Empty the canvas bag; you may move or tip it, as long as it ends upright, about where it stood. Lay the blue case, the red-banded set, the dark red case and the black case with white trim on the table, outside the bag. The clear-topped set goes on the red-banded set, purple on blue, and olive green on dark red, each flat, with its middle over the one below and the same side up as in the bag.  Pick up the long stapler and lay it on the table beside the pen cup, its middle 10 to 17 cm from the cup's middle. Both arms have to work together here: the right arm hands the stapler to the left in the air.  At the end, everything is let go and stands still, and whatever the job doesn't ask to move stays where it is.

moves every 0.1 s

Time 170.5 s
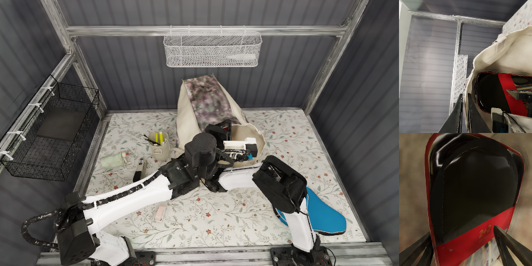C550 R504667395502498600600495498094 L523620364545502589509599494007

R514516505497506501500 L501493499
R515517504497506500500 L501493499
R517515504497507501500 L501494499
R517515504497507500500 L501494499
R519515504497507500500 L501494499
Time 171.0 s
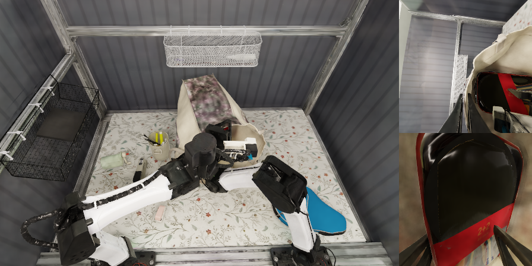C550 R505668395503499600600498497094 L523620364545502589509599494007

R521515504497508499500 L501494499
R521514504497508499500 L501494499
R521514505497508498500 L500494499
R520513505497508497500 L500494500
R520512505497508497500 L500494500
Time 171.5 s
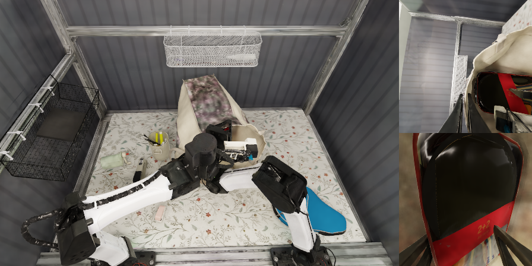C550 R505669394503499600600499497094 L523620364546502589508599494007

R520512505497508497500 L500494500
R519511505497508497500 L500494500
R519510506497508497500 L500494500
R517509505497508497500 L499494500
R515509504497507497500 L499494500
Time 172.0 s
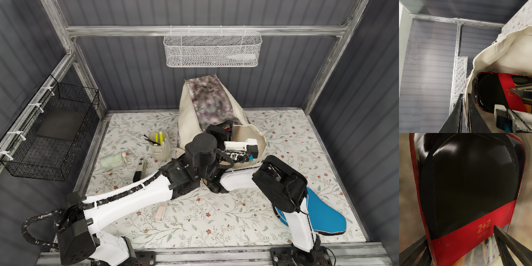C550 R507670395505500600600500495094 L524620363547502588508599494007

R512508503497506497500 L498494501
R509507502498504497500 L497494502
R507507501498503497500 L496494501501498498493
R505506501498503498500 L496494501
R503506500498502498500 L496494502
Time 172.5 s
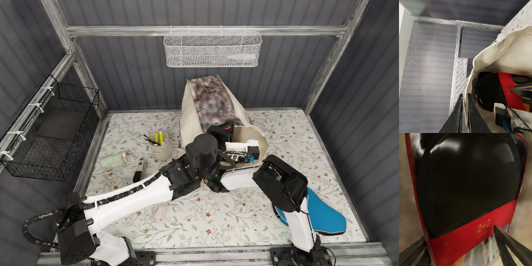C550 R510670396508500600600500492094 L525620363548501587509599494007

R502505500 L495495502
R501505500 L495495502
R501505500 L495495502
R501504500 L496495502
R501504500 L496495502
R501504500 L496495502
R501504500 L496495502
R501504500 L496495502
R501504500 L496495502
R501504500 L496496502
R501504500 L497496501
R501504500 L497496501
R501504500 L497496501
R501504500 L497496501
R501504500 L497496501
R501504500 L497496501
R501504500 L498496501
R501504500 L498496501
R501505500 L498496501
R501505500 L498496501
R501504500 L498497501
R501504500 L498497501
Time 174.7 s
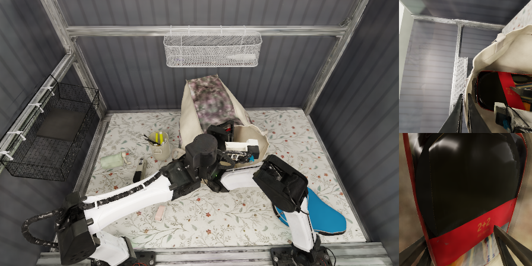C550 R510670396509501600600500491094 L525620363548501588509599494007

R501504500 L499497500
R501505500 L499497500
R501505500 L499497500
R501504500 L500498500
R501504500 L500498500
R501504500 L500498500
R501504500 L500498499
R501504500 L500498499
R504503495500502499500 L500498499
R508502489500503499500
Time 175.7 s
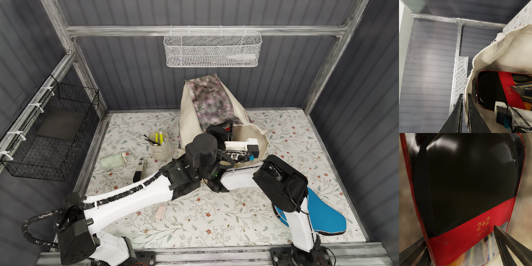C550 R510670396509501600600499491094 L524620363547501588510599494007

R512501484501504500500
R514500481501505500500
R515498480501505500500
R516496480501505501500
R517494480501505501500 L500502499
